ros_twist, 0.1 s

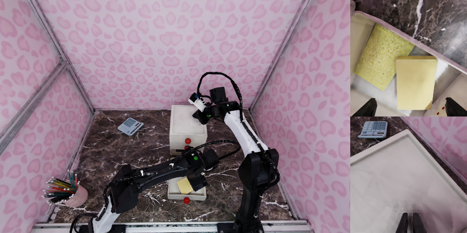R 489 -126 238, 46 55 -70, 79 -61 3, 8. L 214 -106 104, 17 -8 -98, -89 -44 -11, 82. Camera -78 -12 896, 65 -1 -76, -1 -100 0

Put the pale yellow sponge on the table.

right_twist: {linear: {x: 0.000, y: 0.000, z: 0.000}, angular: {x: 0.00, y: 0.00, z: 0.00}}
right_gripper: {position: 0.007}
left_twist: {linear: {x: -0.001, y: 0.006, z: 0.001}, angular: {x: -0.03, y: 0.02, z: 0.02}}
left_gripper: {position: 0.083}
